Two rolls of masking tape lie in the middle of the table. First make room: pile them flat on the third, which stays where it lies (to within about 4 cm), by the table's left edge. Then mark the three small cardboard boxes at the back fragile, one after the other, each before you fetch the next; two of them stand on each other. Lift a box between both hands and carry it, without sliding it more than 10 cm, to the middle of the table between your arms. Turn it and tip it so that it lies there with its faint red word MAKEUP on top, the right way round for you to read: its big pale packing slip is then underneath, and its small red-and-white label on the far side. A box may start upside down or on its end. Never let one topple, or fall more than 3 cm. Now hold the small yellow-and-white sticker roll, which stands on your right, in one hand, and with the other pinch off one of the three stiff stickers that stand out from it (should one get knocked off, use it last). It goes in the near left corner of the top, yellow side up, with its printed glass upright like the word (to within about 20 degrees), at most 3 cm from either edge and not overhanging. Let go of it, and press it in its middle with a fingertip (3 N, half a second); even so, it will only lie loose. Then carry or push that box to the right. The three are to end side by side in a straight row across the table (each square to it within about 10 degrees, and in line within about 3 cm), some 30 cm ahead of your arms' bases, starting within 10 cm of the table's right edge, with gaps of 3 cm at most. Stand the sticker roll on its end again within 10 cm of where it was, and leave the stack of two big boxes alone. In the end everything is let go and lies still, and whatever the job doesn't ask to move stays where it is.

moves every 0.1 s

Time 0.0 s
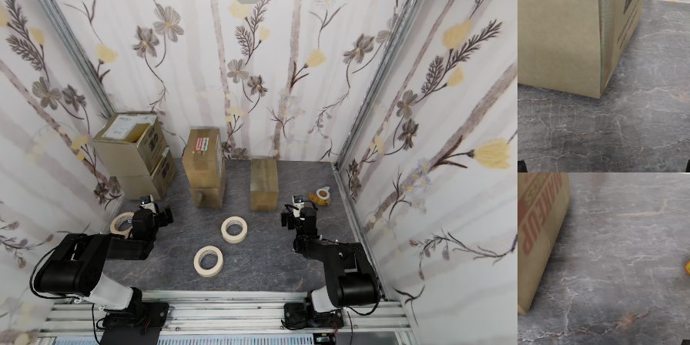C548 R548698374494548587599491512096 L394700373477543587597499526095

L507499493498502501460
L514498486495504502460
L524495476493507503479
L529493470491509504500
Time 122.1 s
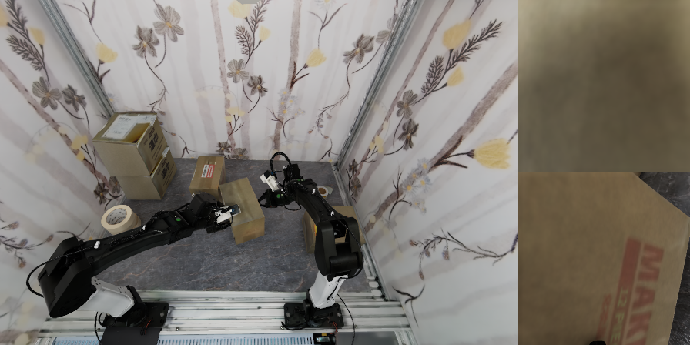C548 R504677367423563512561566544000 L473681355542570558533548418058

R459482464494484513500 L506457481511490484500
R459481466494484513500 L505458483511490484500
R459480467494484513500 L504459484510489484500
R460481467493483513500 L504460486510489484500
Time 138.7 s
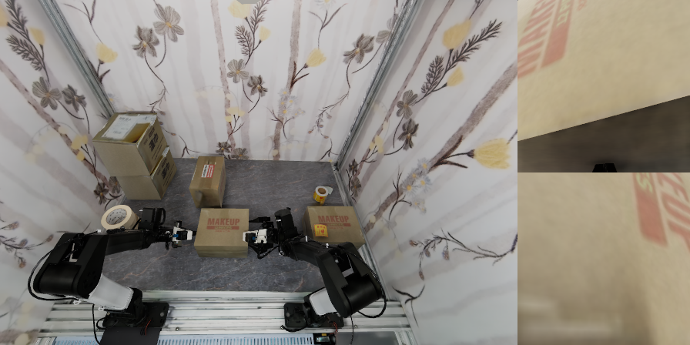C548 R498699347422552535501445584090 L445701345588542523499549413000

R506496489496496501500 L493489498502502499500
R508494491496497501500 L491488498
R506493493497497501500 L492487501503500499500
R507491496499499501500 L491488503504499499500
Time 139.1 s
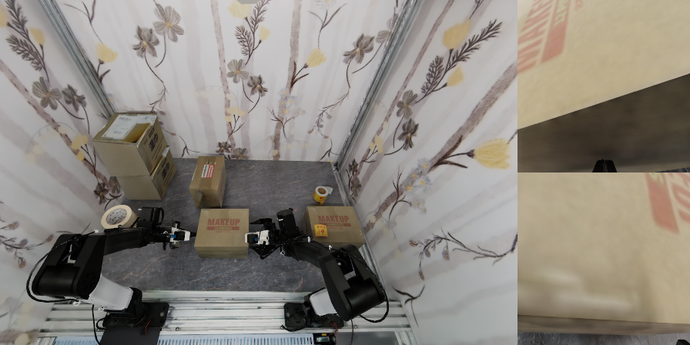C548 R500699345422554532500448586090 L444700343588542520498547412000

R506489497 L491489504505498500500
R507487499500500502500 L489489505505498500500
R508488499500501502500 L489489505506498501500
R506489499 L491490506505498501500
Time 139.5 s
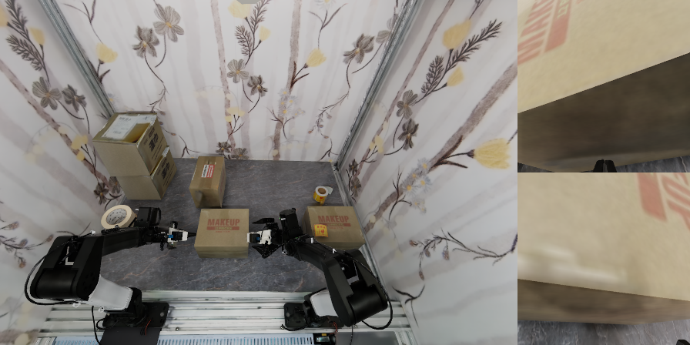C548 R503698345423554534501448585090 L442700343588543522499546411000

R503491498 L494490505505499500500
R501493497 L495490506505499500500
R500493497 L496490506506499500500
R500493498 L496490506506499500500
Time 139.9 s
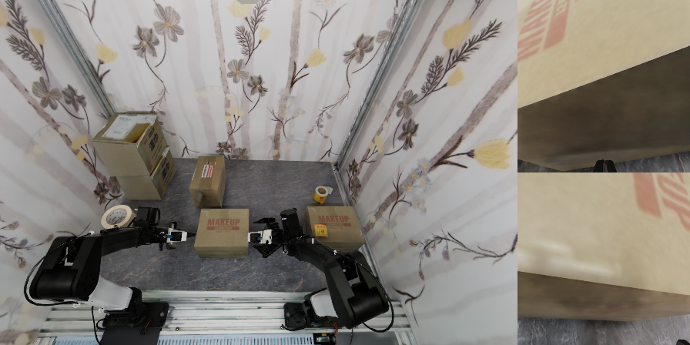C548 R503698345423554534502448586090 L441700343587544522499546411000

R500493498 L496490506506499500500
R500493498 L496490506505499500500
R499494499 L497491506504499500500
R499496500 L499494504
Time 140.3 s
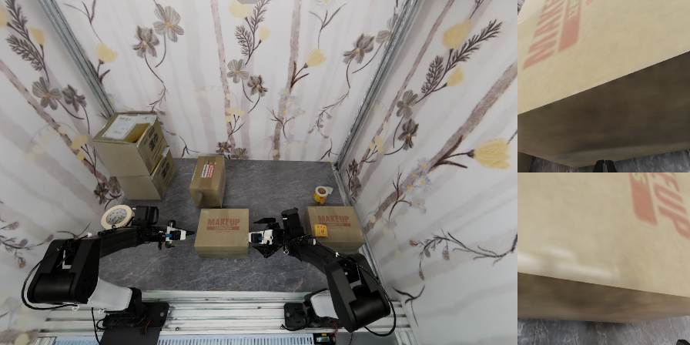C548 R503696344422553533501449586090 L440698344587543524499550413000

R499498501 L500497501
R500498502
R500498503
R500498502
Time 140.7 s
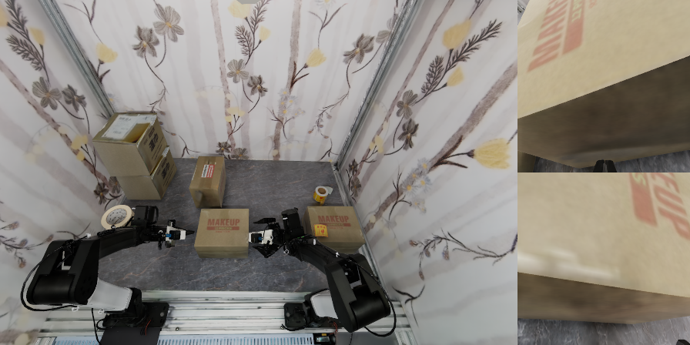C548 R503696344422553533501449586090 L440697345587543524499550414000

R499499502
hold
hold
R507496502500501500460 L495498499500500500530
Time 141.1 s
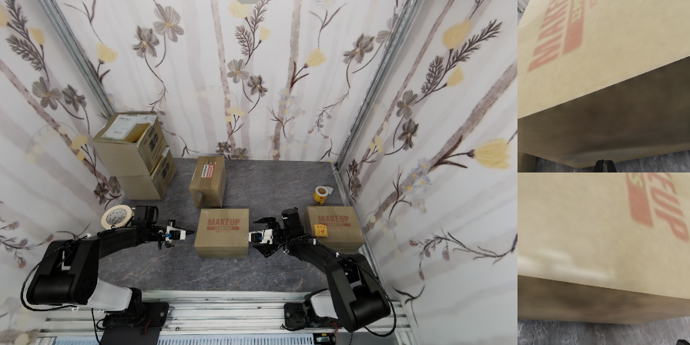C548 R503696344421552533502448586081 L440697345587543524500550414005

R515493504499502499460 L489494498500500499530
R524488512496506498469 L488485495498501499520
R528485517493508496489 L490477491497502498500
R521490511492506497494 L496481489497503499500
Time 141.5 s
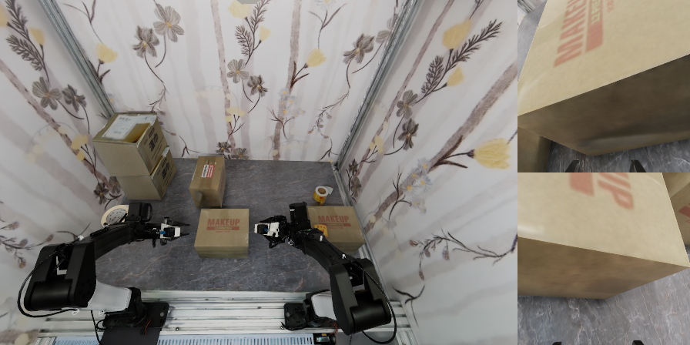C548 R511690351425554539508449586040 L436692345587542526501551414029

R521494509489506496500 L498481485494503498500
R524497510486508495500 L499481483492503498500
R526496514486509495500 L498477485492502497500
R529496518485511495500 L500472484492502496500
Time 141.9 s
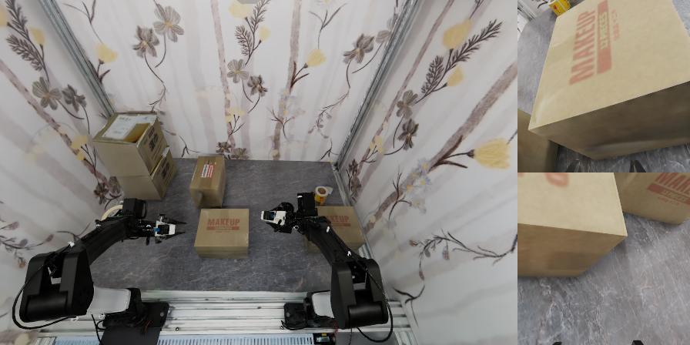C548 R518684358430558542514454588040 L435684343588541523500549413029

R530500517483512494500 L503470482491501496500
R530502517483512493500 L505470481490501495500
R531501518483513492500 L512471482491500494500
R532502519482514492500 L519474484490498493500
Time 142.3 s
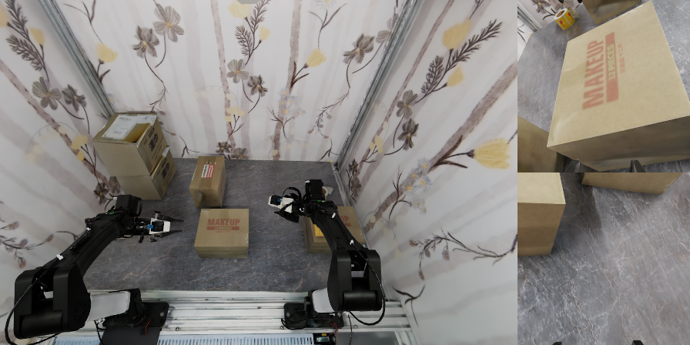C548 R527678367437565543523462590040 L436674339589539522502547412029

R532502518482514492500 L524477485490497493500
R533503519483515492500 L530483488490496492500
R533503519483515491500 L532489493490494492500
R532504520484515491500 L532493498491493492500
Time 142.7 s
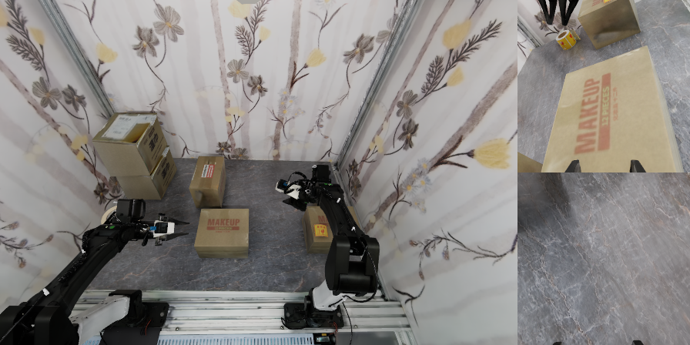C548 R536673377447572545532469589040 L446667333592533521506542409029

R534506521484516491500 L532493503492490493500
R537510520485517491500 L532493506494488493500
R537513519485517491500 L531492508495487493500
R540519516485517492500 L531492509495486492500
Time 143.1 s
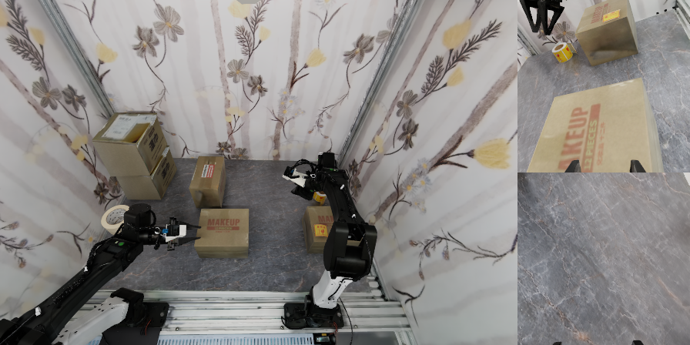C548 R546671386458579546543473586040 L457666329593528521511535407029

R542523513485517494500 L531491509496485492500
R544525510485517495500 L530492508496485491500
R545527508485517497500 L528491507497484491500
R544527508485517498500 L527491507497484490500
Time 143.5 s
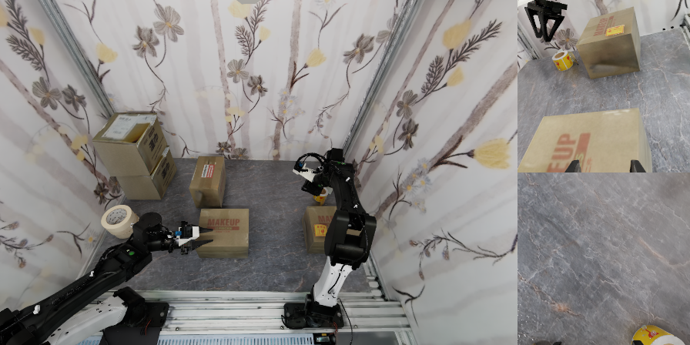C548 R559674391468584544555479581040 L468665326594524525518529406029

R542528507486517499500 L525492507497484490500
R542529506486517500500 L525493507496484490500
R540528504486516501500 L524494508496484490500
R535526503487514501500 L519495508497485491500
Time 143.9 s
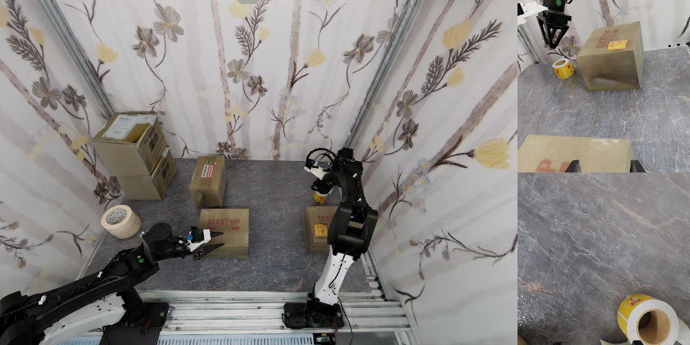C548 R573679395473587542567486573040 L477664323593520530525523406029

R530524501488512501500 L515494509498486491500
R524523499488510501500 L512494509498487491500
R521522498489509500500 L512494507498489492500
R518521497490508500500 L510496506499490493500
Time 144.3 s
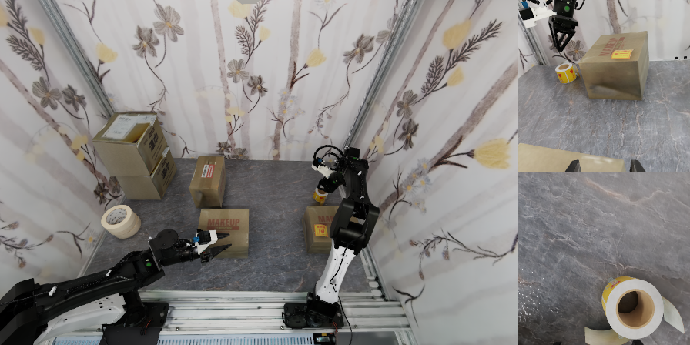C548 R580682398476589539574490567040 L483664322592516534531519407029

R515521496490507500500 L508496506499491493500
R513519496491507500500 L506496506500491494500
R513519497491506500500 L505496505500492495500
R512519496491506500500 L505497504500493495500
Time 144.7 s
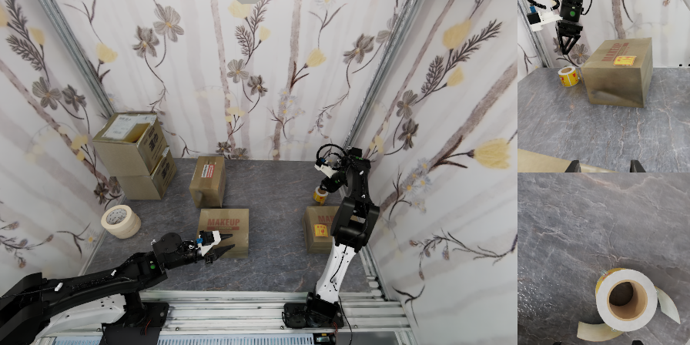C548 R584683398477590538577493564040 L485663321592514537535517408029

R512519496492505500500 L505498505499493495500
R512520495492505500500 L505498505499493495500
R509518495492504500500 L503497505500494496500
R507517495493504500500 L501496505500495496500
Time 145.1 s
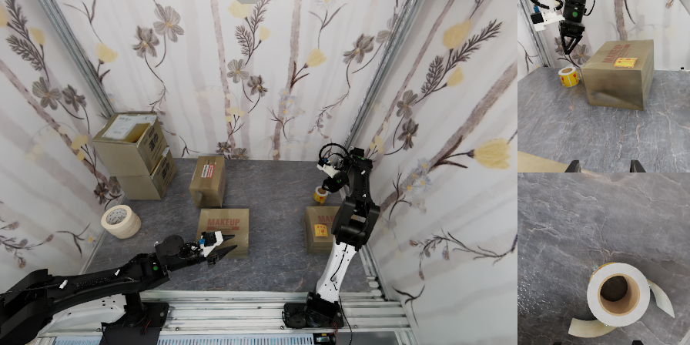C548 R586684399478590537578494562040 L487664321591513539537515408029

R504516494493503500500 L500496505501495496500
R503516494493503500500 L500497505501495497500
R503516494493502500500 L500497505501495497500
R503516494494502500500 L500499504500496497500
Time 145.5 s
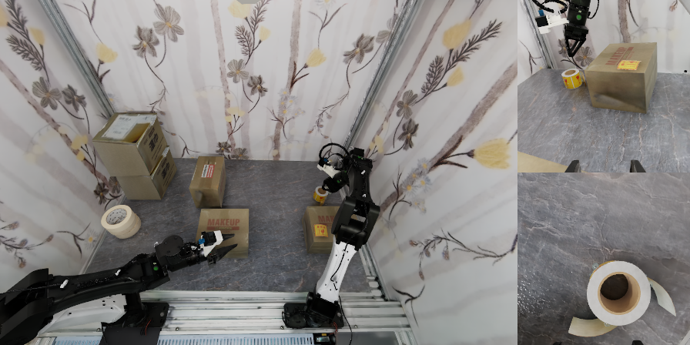C548 R586685398478591536579495561040 L487663322591512541539515409029

R503514495495502500500 L500499503500497498500
R502510496496501499500 L499500502
R501507496497501500500
R500506497
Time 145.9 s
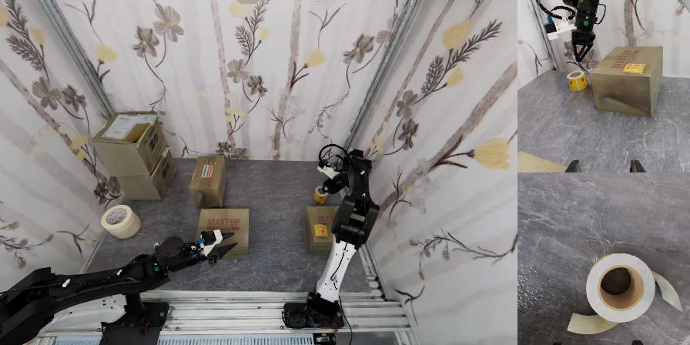C548 R587687398479592533580497560040 L487662323590510543541515410029

R499503498
R499502499
hold
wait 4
R498507503
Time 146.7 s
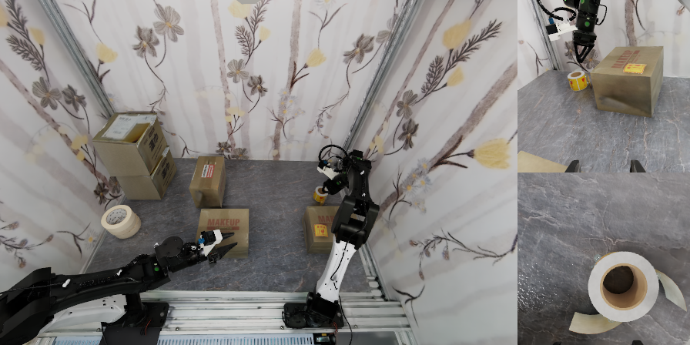C548 R587688397479592532580498560040 L487662323590510543542515410029

R496515505
R493525509
R493529513
R493520515503499499500
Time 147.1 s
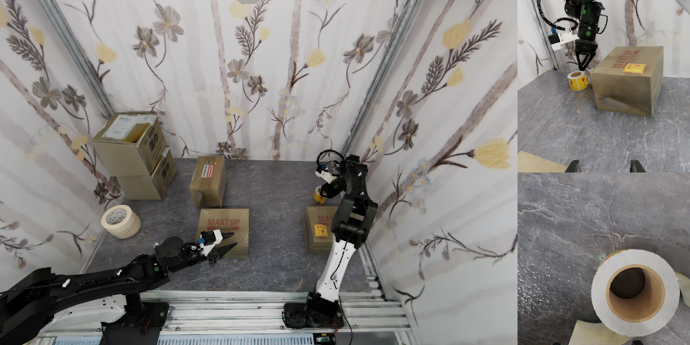C548 R586697397477593529580501559040 L487662323590510543542515410029

R493515517504499498500
R494511516505499498500
R495511514504500498500
R496509511503500499500
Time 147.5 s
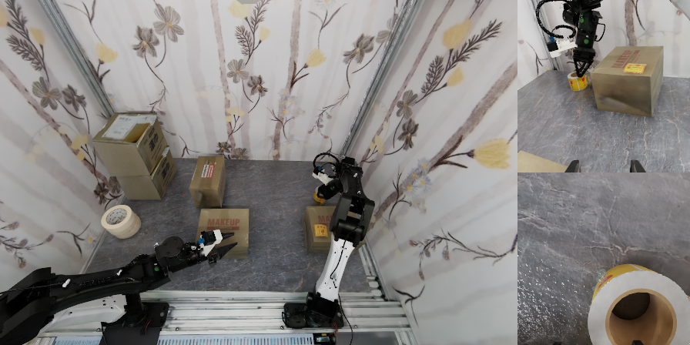C548 R584701399478593530580500560040 L487663323590510543541515410029

R497508511503500499500
R497506510503499499500
R496506510503499499500
R495506509502499499500
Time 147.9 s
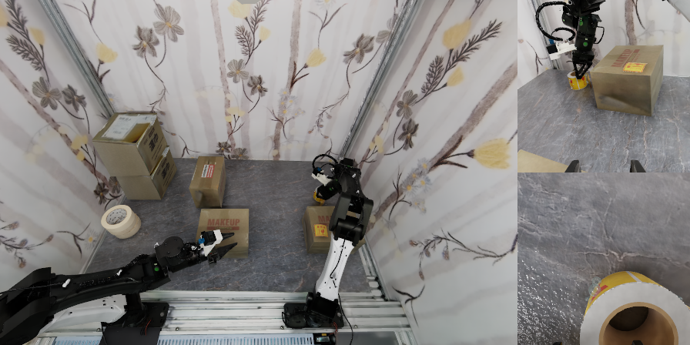C548 R584704401478592531581499559040 L487663323590510543541515410029

R494507509
R494508508
R495506507
R497504506
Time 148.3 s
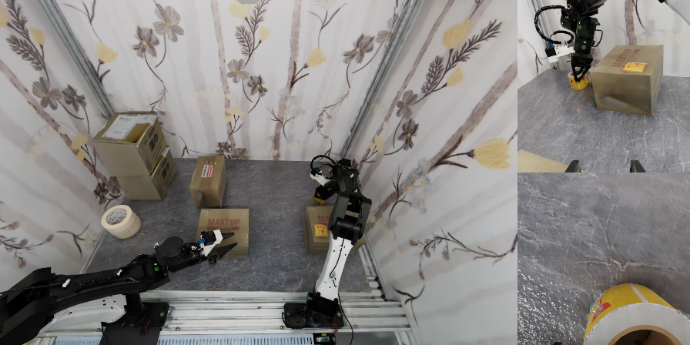C548 R583706402478592531580499560040 L487663323590510543541515410029

R498502505
R498501504
R498501504
R498501504
R498501503
